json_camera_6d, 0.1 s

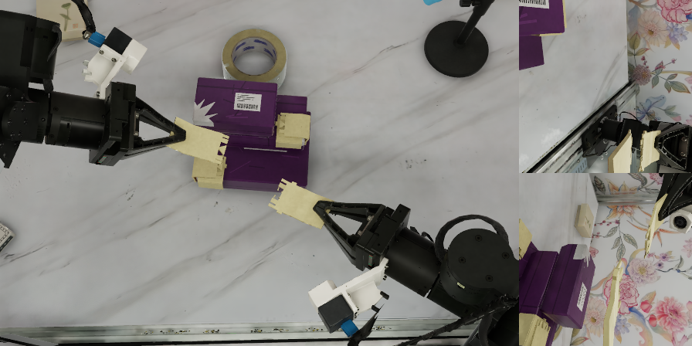R 77 44 638, -80 -45 39, -13 -50 -86, 2. L -101 -45 643, 88 10 47, 48 -23 -85, 2. Camera 851, 0 -35 -94
{"right": {"position": [0.077, 0.044, 0.638], "rotation": [-0.582, 0.740, -0.338, -0.134, -0.497, -0.857], "gripper": 0.002}, "left": {"position": [-0.101, -0.045, 0.643], "rotation": [-0.020, -0.967, 0.253, 0.478, -0.232, -0.848], "gripper": 0.002}}

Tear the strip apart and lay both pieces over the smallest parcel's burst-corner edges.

{"right": {"position": [0.078, 0.022, 0.632], "rotation": [-0.696, 0.639, -0.327, -0.108, -0.544, -0.832], "gripper": 0.000}, "left": {"position": [-0.116, -0.062, 0.666], "rotation": [-0.083, -0.971, 0.225, 0.465, -0.237, -0.853], "gripper": 0.000}}
